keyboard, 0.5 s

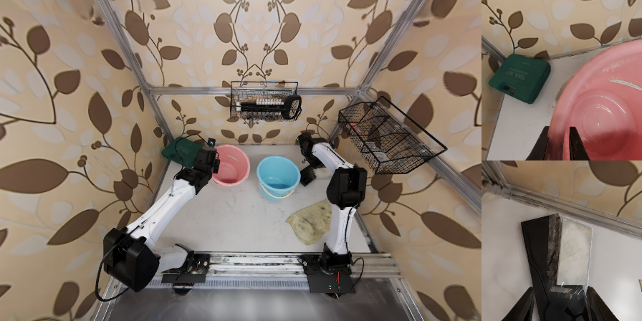R 445 671 529, 64 74 20, 31 -2 -95, 49. L -155 548 454, -12 55 83, 96 26 -3, 18. Camera 798, 0 78 63, 100 0 0

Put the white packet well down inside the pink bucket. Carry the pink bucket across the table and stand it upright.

R> d21 f27 s11 i7 e4 j6 z44 L> d2 f2 s1 j1 x18
